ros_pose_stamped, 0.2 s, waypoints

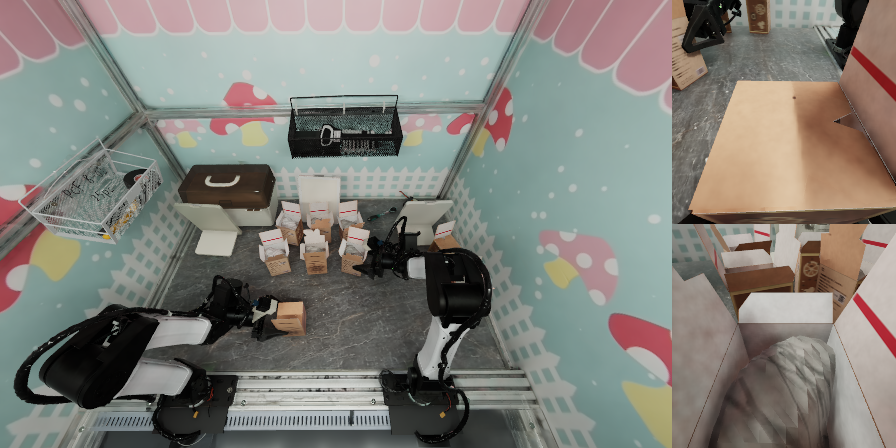R 381 -159 64, 28 91 -32, 96 -29 1, 69. L 173 80 55, 0 -95 -33, -100 -2 4, 70. Camera -55 -76 795, 63 0 -77, 0 -100 0
right_pose: {position: {x: 0.3808, y: -0.1586, z: 0.0642}, orientation: {x: -0.652, y: -0.486, z: -0.469, w: 0.346}}
right_gripper: {position: 0.0691}
left_pose: {position: {x: 0.1729, y: 0.0801, z: 0.0550}, orientation: {x: 0.589, y: -0.562, z: 0.402, w: 0.419}}
left_gripper: {position: 0.0703}

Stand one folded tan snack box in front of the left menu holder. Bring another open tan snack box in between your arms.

right_pose: {position: {x: 0.3777, y: -0.1576, z: 0.0592}, orientation: {x: -0.657, y: -0.477, z: -0.464, w: 0.354}}
right_gripper: {position: 0.0630}
left_pose: {position: {x: 0.1770, y: 0.0772, z: 0.0588}, orientation: {x: 0.584, y: -0.565, z: 0.409, w: 0.416}}
left_gripper: {position: 0.0624}
